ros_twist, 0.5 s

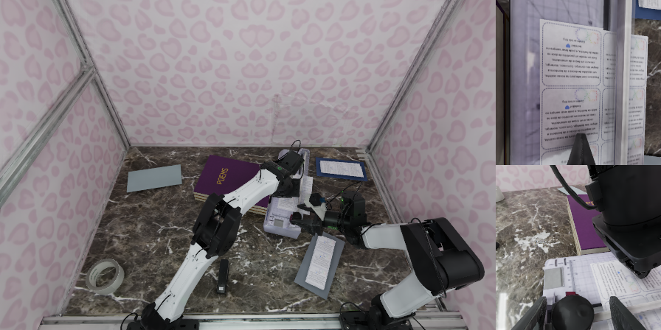R 326 -118 107, 41 84 -35, 90 -43 2, 61. L 433 -108 77, 31 -36 -88, -27 -92 29, 0. Camera -112 101 889, 65 -5 -76, -5 -100 3

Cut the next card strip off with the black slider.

right_twist: {linear: {x: 0.000, y: 0.000, z: 0.000}, angular: {x: -0.01, y: 0.00, z: -0.01}}
right_gripper: {position: 0.060}
left_twist: {linear: {x: -0.001, y: 0.001, z: 0.001}, angular: {x: 0.00, y: 0.00, z: 0.00}}
left_gripper: {position: 0.000}
